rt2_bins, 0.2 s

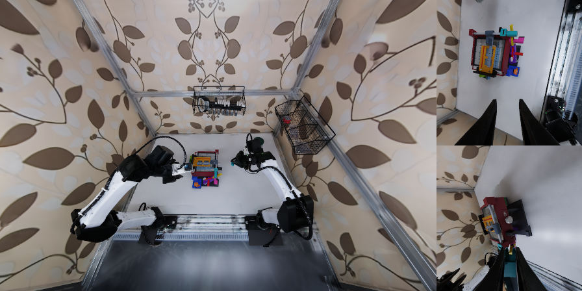R 297 -143 212, 34 63 -70, -30 -63 -72, 17. L 173 142 302, 35 -34 -87, -94 -15 -32, 34. Camera -140 -64 896, 64 2 -77, 1 -100 -2

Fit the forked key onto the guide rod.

0 109 161 154 154 162 131 255 123 102 141 122 104 122 162
